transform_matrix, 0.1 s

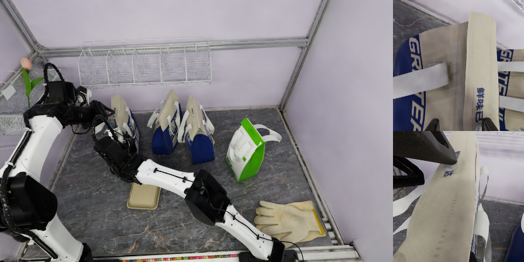R 424 218 209, 93 25 -26, 26 -97 1, 13. L 484 265 263, 63 -39 -67, 11 -82 57, 39. Camera -88 -67 824, 64 -1 -77, -4 -100 -2
right matrix: 0.250 0.257 0.933 0.424 0.074 -0.966 0.246 0.218 0.965 0.007 -0.261 0.209; gripper: 0.013
left matrix: 0.768 0.109 0.631 0.484 0.431 -0.816 -0.385 0.265 0.473 0.568 -0.674 0.263; gripper: 0.039

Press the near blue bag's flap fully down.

right gripper: 0.010
left matrix: 0.763 0.091 0.640 0.485 0.425 -0.817 -0.391 0.263 0.487 0.570 -0.662 0.250; gripper: 0.040
